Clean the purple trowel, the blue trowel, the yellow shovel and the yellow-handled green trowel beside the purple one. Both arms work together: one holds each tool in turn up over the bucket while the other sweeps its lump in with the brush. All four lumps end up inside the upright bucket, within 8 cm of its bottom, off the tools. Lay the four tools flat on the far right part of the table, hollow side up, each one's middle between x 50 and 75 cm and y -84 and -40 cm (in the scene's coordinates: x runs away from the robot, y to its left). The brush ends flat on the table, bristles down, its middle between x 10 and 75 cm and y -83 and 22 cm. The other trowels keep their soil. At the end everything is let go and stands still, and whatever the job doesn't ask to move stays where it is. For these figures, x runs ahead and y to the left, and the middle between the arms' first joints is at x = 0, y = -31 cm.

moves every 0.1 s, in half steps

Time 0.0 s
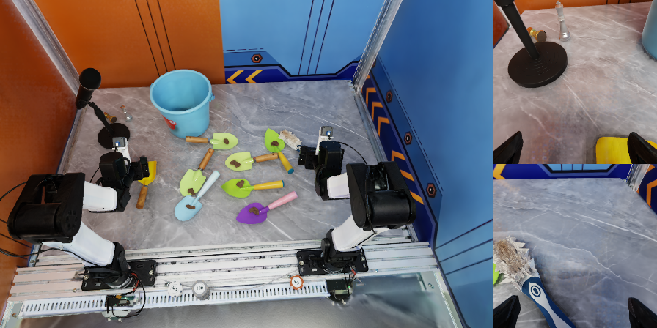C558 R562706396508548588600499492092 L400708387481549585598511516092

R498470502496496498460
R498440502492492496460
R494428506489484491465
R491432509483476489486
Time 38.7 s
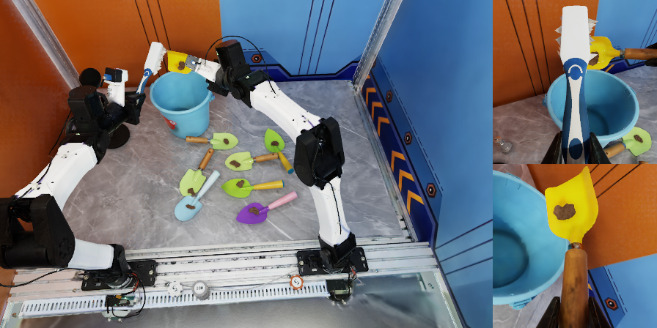C558 R472655432451546574538435566021 L425652407535528590593500464022

L539538520484508537490
L523552519484502525490
L515554519485500517490
L509548517489498511490
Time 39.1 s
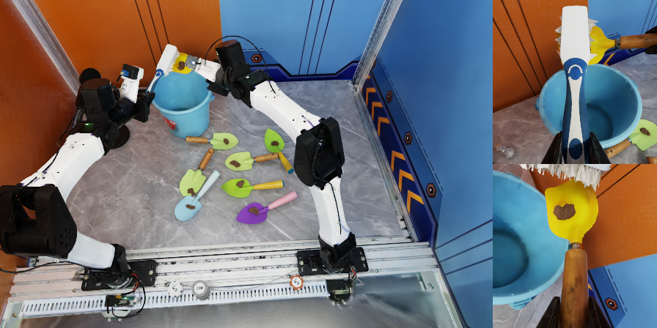C558 R472655432451546574538435566021 L429656410533535587592509461022

L509540515492498508490
L509532511494500506490
L508526508
L506524508
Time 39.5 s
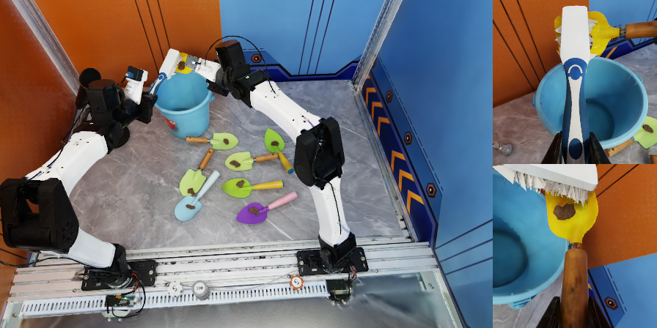C558 R472655432452546574538435565021 L429659412533538587592509461022

L506524508
L506526506
L506532504
R496498498 L504536502
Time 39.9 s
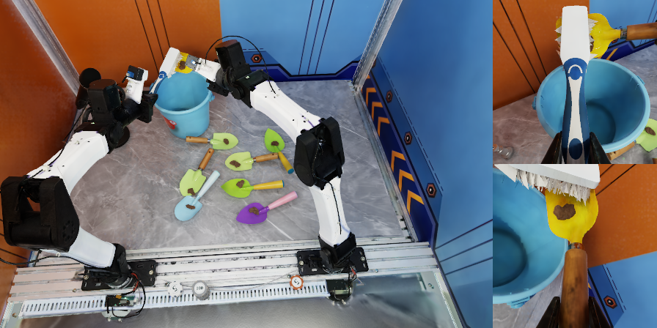C558 R472654433452546575538434565021 L429659413533536587592510462022

R496498498 L504542500
L504546498494500504490
L504550496494500504490
L502556494492500504490
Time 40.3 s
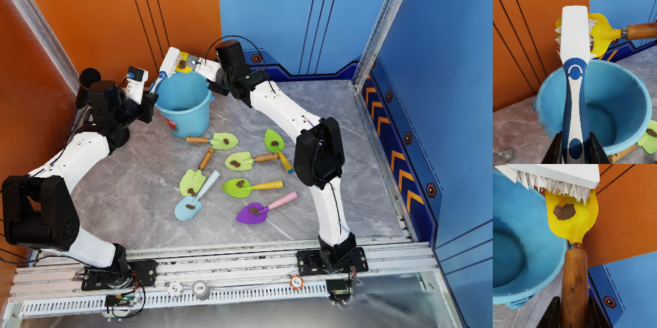C558 R472654433452546575539434565021 L430659413533535588592510462022

L502560492492500504490
L501566486490500503490
L497572480490500503490
L494574472488500503490
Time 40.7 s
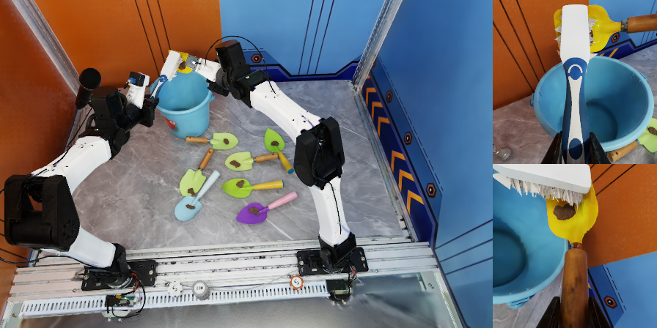C558 R472655433452546575538434565021 L430663412533534588592510462022

L492570463490500503490
L487556453492500504490
R498494502 L479546445492500504490
R500494502 L469520448494500498490
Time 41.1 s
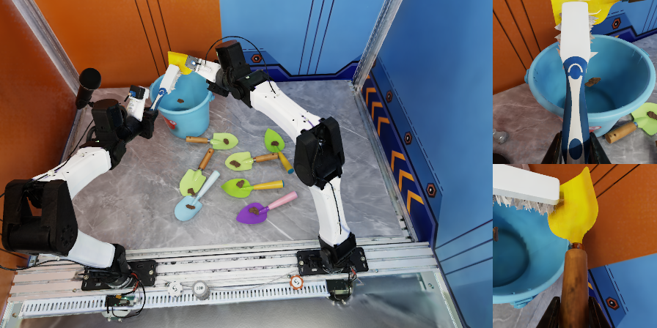C558 R472655432451547574538435566021 L427671406532538587592509462022

R502494504 L463500454494498492490
R504494504 L458484467489494477490
R504496504 L457480475482490467490
R504496502 L457476483477488457490
